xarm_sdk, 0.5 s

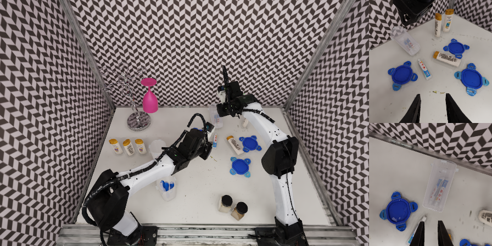R 550 -100 178, 56 20 -81, 35 -94 0, 14. L 341 -14 194, 66 -55 -52, -64 -77 0, 33. Camera -112 75 887, 63 2 -78, 1 -100 -2
right.set_servo_cartesian([549.7, -100.0, 177.9, 179.8, -36.3, 20.3])
right.set_gripper_position(129)
left.set_servo_cartesian([341.4, -13.6, 194.4, 179.9, -58.8, -39.6])
left.set_gripper_position(302)

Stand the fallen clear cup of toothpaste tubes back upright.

right.set_servo_cartesian([546.6, -101.7, 169.9, 179.9, -34.4, 20.3])
right.set_gripper_position(138)
left.set_gripper_position(311)
